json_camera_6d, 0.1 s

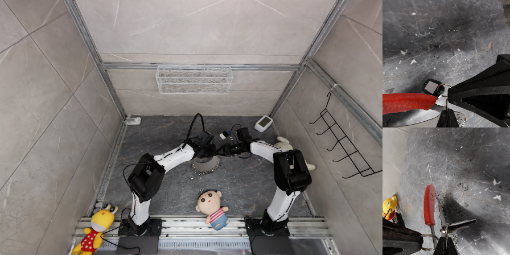R 152 149 914, -85 27 45, 52 26 82, 2. L 120 146 889, 50 25 83, 86 -22 -45, 2. Camera 905, 1 -63 -78
{"right": {"position": [0.152, 0.149, 0.914], "rotation": [-0.101, -0.927, 0.361, 0.515, 0.262, 0.816], "gripper": 0.002}, "left": {"position": [0.120, 0.146, 0.889], "rotation": [-0.064, -0.942, 0.329, 0.864, -0.217, -0.454], "gripper": 0.002}}

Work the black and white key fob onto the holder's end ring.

{"right": {"position": [0.152, 0.149, 0.914], "rotation": [-0.100, -0.927, 0.361, 0.518, 0.261, 0.815], "gripper": 0.000}, "left": {"position": [0.120, 0.145, 0.889], "rotation": [-0.067, -0.942, 0.330, 0.863, -0.220, -0.454], "gripper": 0.000}}
